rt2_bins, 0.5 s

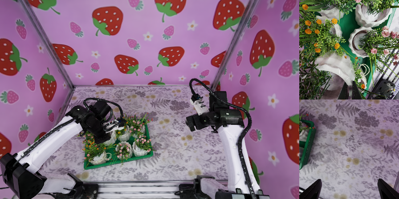R 269 -280 261, 49 21 -84, 38 -92 0, 91. L 212 156 183, 8 -17 -98, -92 -40 0, 8. Camera -122 -57 887, 64 0 -77, 0 -100 0

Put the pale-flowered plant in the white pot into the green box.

0 128 128 128 128 128 128 1 127 128 91 127 131 128 255
